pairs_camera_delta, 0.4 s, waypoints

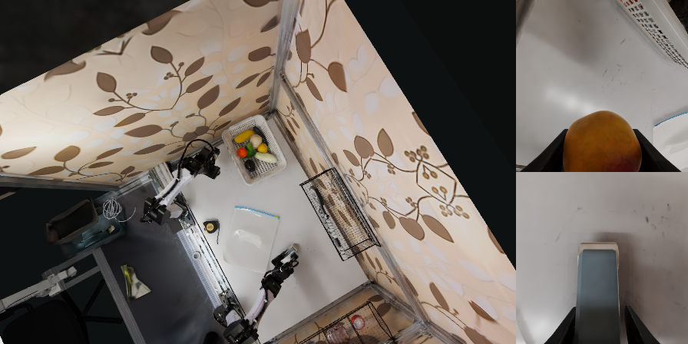R 158 471 1329, 41 -29 87, 69 72 -8, 46. L -239 -7 1282, 24 13 96, 86 43 -28, 60. Camera 1404, 0 -11 -99

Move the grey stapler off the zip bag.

R: position x=-1 y=-3 z=+0 rotation rx=+0.1 ry=-0.1 rz=-1.0 grip=-19 | L: position x=-36 y=-15 z=+61 rotation rx=+8.0 ry=+2.3 rz=-7.9 grip=-5
